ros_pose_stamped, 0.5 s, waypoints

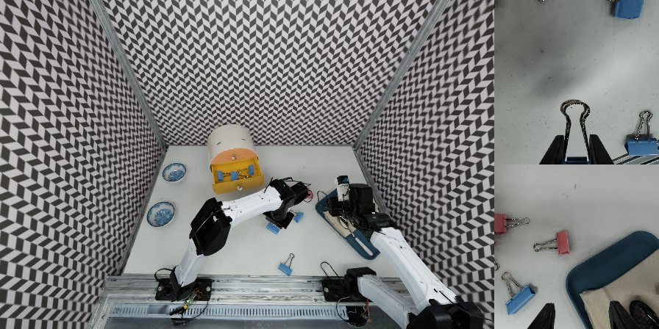R 295 -276 152, 70 7 -71, 10 -99 0, 46. L 223 -45 97, 3 -2 -100, -59 -81 0, 20. Camera -103 64 880, 63 1 -78, 1 -100 -1
right_pose: {position: {x: 0.2950, y: -0.2759, z: 0.1524}, orientation: {x: -0.923, y: -0.047, z: -0.381, w: 0.020}}
right_gripper: {position: 0.0462}
left_pose: {position: {x: 0.2225, y: -0.0452, z: 0.0970}, orientation: {x: 0.950, y: -0.310, z: 0.018, w: 0.005}}
left_gripper: {position: 0.0204}

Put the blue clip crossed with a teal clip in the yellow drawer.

right_pose: {position: {x: 0.2949, y: -0.2759, z: 0.1524}, orientation: {x: -0.923, y: -0.047, z: -0.381, w: 0.020}}
right_gripper: {position: 0.0463}
left_pose: {position: {x: 0.3503, y: 0.0943, z: 0.2233}, orientation: {x: 0.791, y: -0.596, z: 0.139, w: 0.008}}
left_gripper: {position: 0.0054}
